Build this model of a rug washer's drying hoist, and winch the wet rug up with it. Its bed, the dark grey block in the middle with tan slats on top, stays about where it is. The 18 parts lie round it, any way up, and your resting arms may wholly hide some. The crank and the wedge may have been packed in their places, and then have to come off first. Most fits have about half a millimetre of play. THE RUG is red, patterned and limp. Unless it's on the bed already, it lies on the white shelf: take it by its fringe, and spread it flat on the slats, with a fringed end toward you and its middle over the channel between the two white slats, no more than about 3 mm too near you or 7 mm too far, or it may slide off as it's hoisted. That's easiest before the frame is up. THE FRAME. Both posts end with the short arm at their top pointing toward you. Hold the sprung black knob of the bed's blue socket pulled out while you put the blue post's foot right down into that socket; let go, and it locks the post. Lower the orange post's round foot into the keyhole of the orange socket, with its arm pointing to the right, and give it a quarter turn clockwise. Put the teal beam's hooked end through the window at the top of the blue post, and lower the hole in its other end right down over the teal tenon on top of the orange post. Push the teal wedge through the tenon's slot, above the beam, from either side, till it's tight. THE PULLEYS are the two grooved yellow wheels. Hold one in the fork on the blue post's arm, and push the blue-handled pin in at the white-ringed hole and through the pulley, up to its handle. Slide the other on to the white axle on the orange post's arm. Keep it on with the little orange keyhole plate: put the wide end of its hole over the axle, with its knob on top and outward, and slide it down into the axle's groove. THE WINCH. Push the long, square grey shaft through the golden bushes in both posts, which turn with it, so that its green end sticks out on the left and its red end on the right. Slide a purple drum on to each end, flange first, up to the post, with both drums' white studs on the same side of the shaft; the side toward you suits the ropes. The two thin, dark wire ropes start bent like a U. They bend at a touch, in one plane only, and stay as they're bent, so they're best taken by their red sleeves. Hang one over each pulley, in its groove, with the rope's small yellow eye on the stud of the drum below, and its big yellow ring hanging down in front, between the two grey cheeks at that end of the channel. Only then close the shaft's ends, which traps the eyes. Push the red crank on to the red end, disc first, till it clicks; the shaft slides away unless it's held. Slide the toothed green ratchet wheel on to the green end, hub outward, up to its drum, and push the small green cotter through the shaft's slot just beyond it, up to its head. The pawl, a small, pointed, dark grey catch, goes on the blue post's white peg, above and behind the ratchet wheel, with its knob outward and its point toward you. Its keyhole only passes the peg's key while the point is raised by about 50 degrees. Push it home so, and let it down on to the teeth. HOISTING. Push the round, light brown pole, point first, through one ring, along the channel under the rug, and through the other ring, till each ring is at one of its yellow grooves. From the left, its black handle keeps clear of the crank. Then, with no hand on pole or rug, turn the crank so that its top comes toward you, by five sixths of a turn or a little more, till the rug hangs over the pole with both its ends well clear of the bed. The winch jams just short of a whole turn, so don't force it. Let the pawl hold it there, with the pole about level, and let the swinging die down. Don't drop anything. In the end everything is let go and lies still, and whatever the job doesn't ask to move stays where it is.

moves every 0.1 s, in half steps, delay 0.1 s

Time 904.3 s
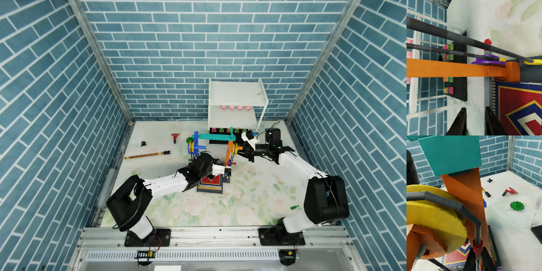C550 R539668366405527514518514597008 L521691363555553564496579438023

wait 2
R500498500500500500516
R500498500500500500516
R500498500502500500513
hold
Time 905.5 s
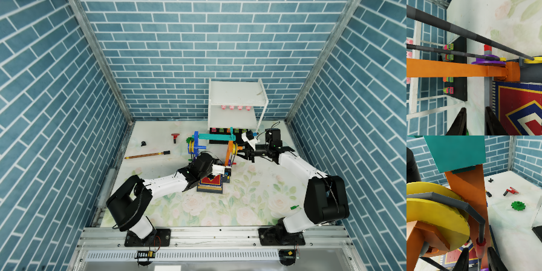C550 R539668366405527513517515597023 L521691363555553564496579438023

R524486498
R520480499
R524478500
R524476500
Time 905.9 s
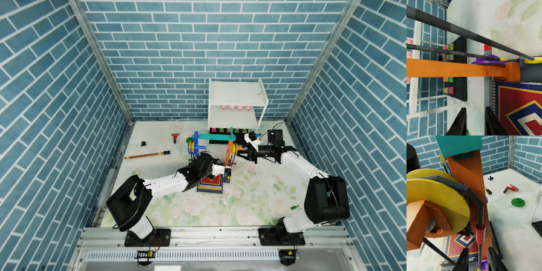C550 R542669365405527513518516597023 L521691363555553564496579438023

R524478500
R520480499
R514482499
R510484499
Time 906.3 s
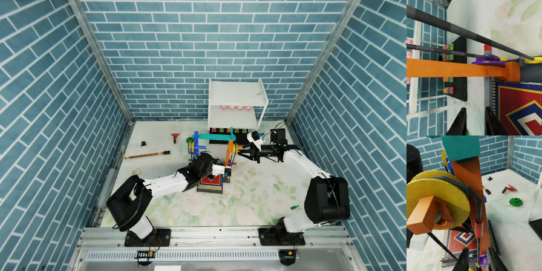C550 R545667365405527513518515597023 L521691363555553564496579438023

R506484502
R506484504
R506482506
R506484504
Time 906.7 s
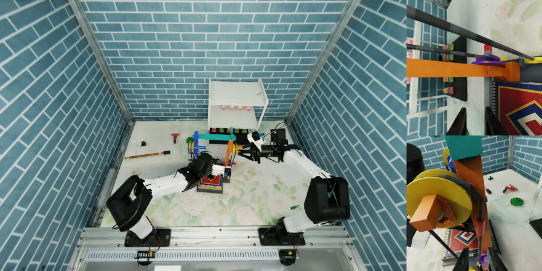C550 R545667364405527513517515597023 L521691363555553564496579438023

R504490502
R502496500
hold
hold
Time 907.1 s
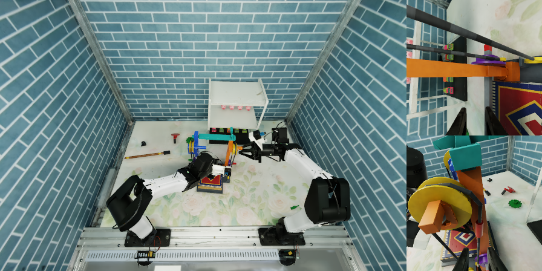C550 R546665365405527513517514598023 L521691363555553564496579438023

hold
L479500479498498494500
L459500457497498490500
L440494440497496484500
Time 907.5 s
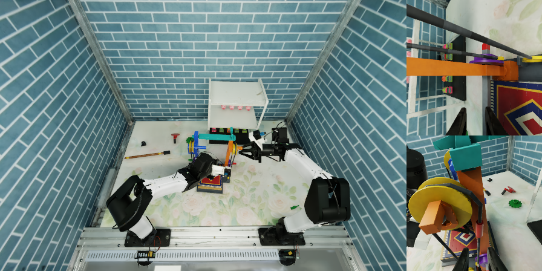C550 R546665365405527513517514598023 L519693361554554564496578437023

L461472459501498482500
L467460462502498476500
L463468458500498476500
L446482441496496476500
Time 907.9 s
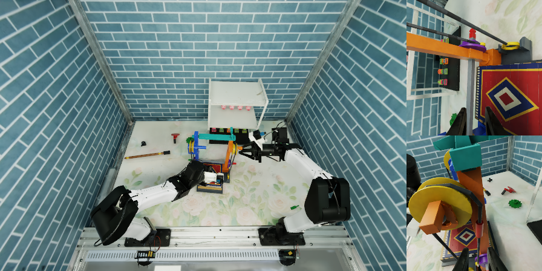C550 R546665365405527513517514598023 L511693353556553564500577437023

L463480458499498478500
L461478461496496476500
L453486457494494476500
L449488455494494476500
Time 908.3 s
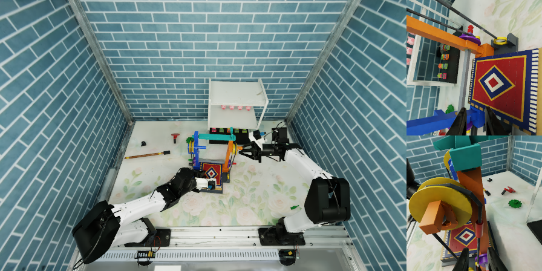C550 R546665365405527513517514598023 L503692345558548565508577436023

L444488466492490474506
L438494478488486475506
L434502496486478473500
L436504508484476471500
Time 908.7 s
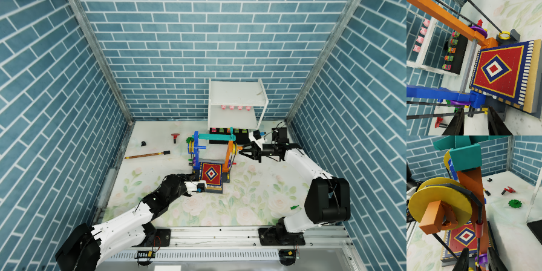C550 R546665365405527513517514598023 L493689341559541570522575437028

L444504530484472469500
L447500544484470469500
L454494555488468467500
L456484565492468464500
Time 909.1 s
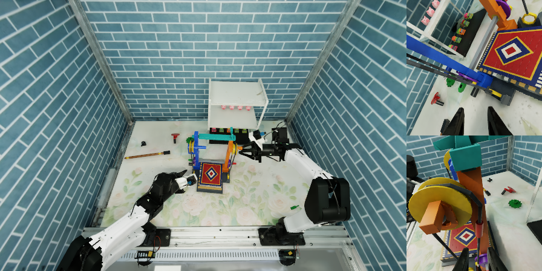C550 R546665365405527513517514598023 L482692347550541577542566438028

L477476548498478470500
L475466552502476470500
L474456562504474468500
L478456556506478472500
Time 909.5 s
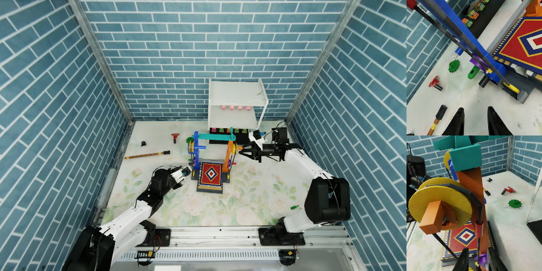C550 R546665365405527513517514598023 L476695354541542581558556441028

L472452562506474470500
L468452568506470468500
L474454560506474474500
L468456564506472474500
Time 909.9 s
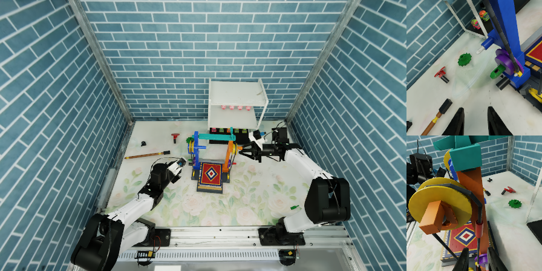C550 R546665365405527513517513598023 L471694362533541585572548449028

L461458569506468472500
L466462558504472476500
L466466564504470474500
L465470571504468472500
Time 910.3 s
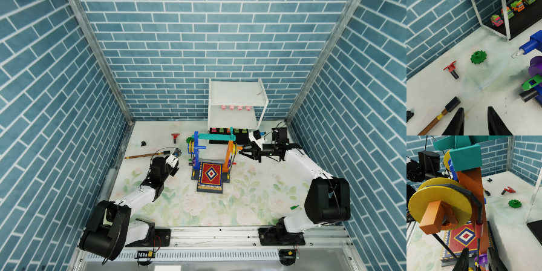C550 R546665365405527513517513598023 L466693371525541588582539459028

L468472560505472478500
L468480566506470476500
L471484570506470474500
L474486566507474478500
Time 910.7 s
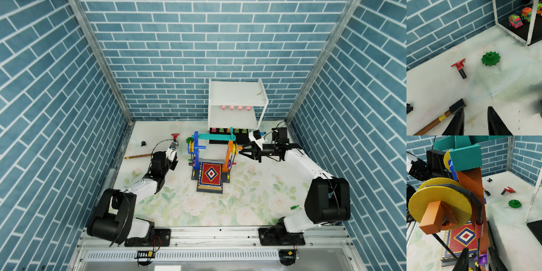C550 R546665365405527513517513598023 L462694379517541590590530469028

L474492568507474478500
L479496574508474475500
L481498571509476477500
L485508571509476477500
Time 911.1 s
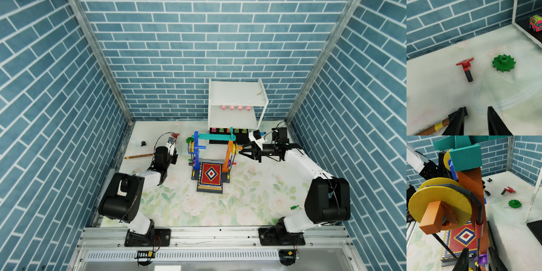C550 R546665365405527513517513598023 L459699389510543590596521480028

L489512573511478477500
L491516577511478477500
L492506559511482483500
L491498549511484483500
